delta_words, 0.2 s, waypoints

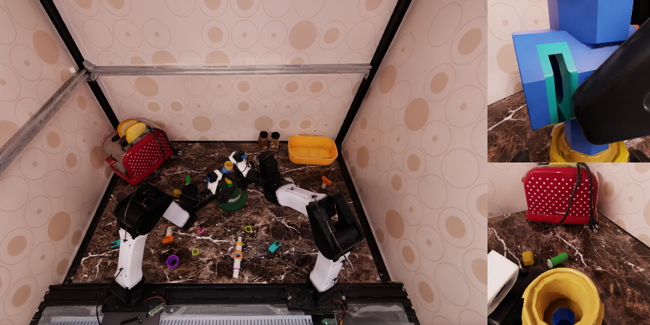R -52 692 532, -85 27 45, 46 0 89, 31. L -54 760 535, 77 -2 64, 64 2 -77, 68. Camera 878, 1 77 64, 100 -1 0

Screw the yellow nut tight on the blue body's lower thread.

R left 1 down 2 near 8 tipnear 1 ccw 6 close 10 L right 5 down 21 near 11 tipnear 4 cw 8 tipleft 3 open 1
